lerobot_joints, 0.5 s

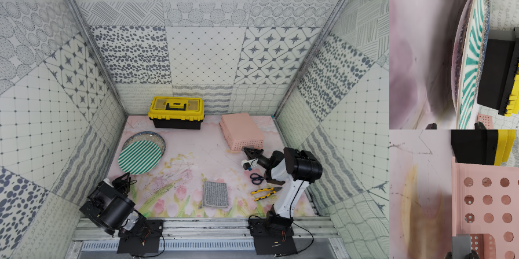R joints -14 116 27 74 -54 -95, 392 -256 64, 74 65 -15, 19 1 98, 14. L joints 59 79 7 25 60 -46, 234 414 46, 92 -14 -37, 37 -6 93, 28. Camera -117 60 882, 63 -1 -77, -1 -100 1
{"right_j1.pos": -14.2, "right_j2.pos": 115.6, "right_j3.pos": 27.3, "right_j4.pos": 74.2, "right_j5.pos": -53.8, "right_j6.pos": -94.9, "right_grip.pos": 15, "left_j1.pos": 59.3, "left_j2.pos": 79.4, "left_j3.pos": 7.4, "left_j4.pos": 24.7, "left_j5.pos": 59.7, "left_j6.pos": -46.4, "left_grip.pos": 31}

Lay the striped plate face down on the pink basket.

{"right_j1.pos": -14.2, "right_j2.pos": 115.7, "right_j3.pos": 27.3, "right_j4.pos": 74.5, "right_j5.pos": -52.0, "right_j6.pos": -94.8, "right_grip.pos": 0, "left_j1.pos": 59.8, "left_j2.pos": 79.0, "left_j3.pos": 6.2, "left_j4.pos": 27.1, "left_j5.pos": 63.1, "left_j6.pos": -47.6, "left_grip.pos": 31}
